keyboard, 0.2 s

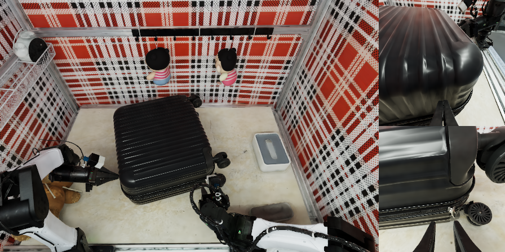R 59 762 328, -23 38 90, 97 8 21, 26. L -275 717 353, 94 32 8, 10 -5 -99, 0. Camera 885, 0 77 64, 100 1 0

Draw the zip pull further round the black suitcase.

R> f2 w4 k1 j1
